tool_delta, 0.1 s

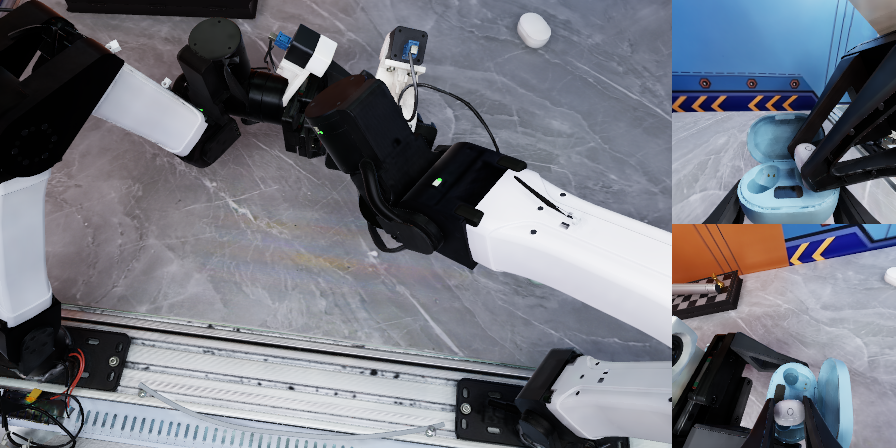R 42 519 377, -4 53 85, 98 20 -8, 19. L 38 552 396, 96 -3 -26, -27 -5 -96, 58. Camera 701, 0 91 42, 100 0 0

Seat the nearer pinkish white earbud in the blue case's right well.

R496500500500499499495 L500500500500500500488
